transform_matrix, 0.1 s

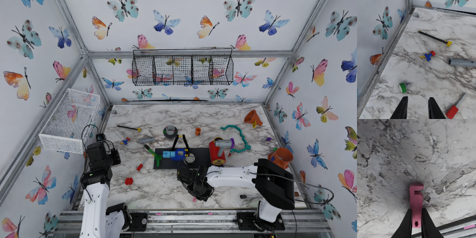R 114 -31 15, 0 2 -100, -54 -84 -2, 15. L 262 383 172, 74 21 -64, 28 -96 0, 29. Camera -114 60 881, 63 0 -77, -1 -100 0
right matrix: 0.841 -0.540 -0.002 0.114 -0.540 -0.841 0.023 -0.031 -0.014 -0.019 -1.000 0.015; gripper: 0.015
left matrix: 0.612 0.276 0.741 0.262 0.175 -0.961 0.213 0.383 0.771 -0.001 -0.637 0.172; gripper: 0.029

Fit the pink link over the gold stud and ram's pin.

right matrix: 0.842 -0.539 -0.015 0.110 -0.539 -0.842 -0.017 -0.041 -0.003 0.023 -1.000 0.036; gripper: 0.000
left matrix: 0.585 0.289 0.758 0.264 0.183 -0.957 0.223 0.384 0.790 0.009 -0.613 0.171
